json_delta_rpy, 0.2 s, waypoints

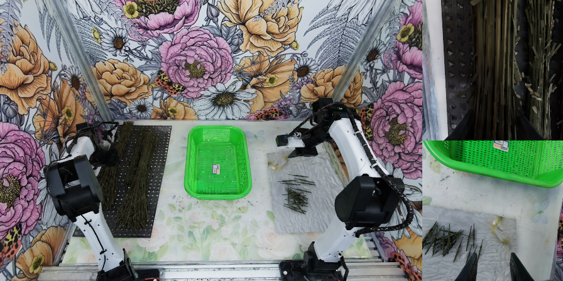R 358 -275 221, 23 35 -91, 96 6 27, 37. L 446 436 67, 35 -10 -93, -8 -99 8, 46. Camera -134 60 865, 65 -5 -76, -6 -100 2

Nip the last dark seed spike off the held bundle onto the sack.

{"right": {"rotation": {"roll": 0.0, "pitch": -0.1, "yaw": -0.1}, "grip": 0.41}, "left": {"position": {"x": 9.6, "y": 1.1, "z": -1.2}, "rotation": {"roll": -0.6, "pitch": -2.4, "yaw": -0.5}, "grip": 0.64}}
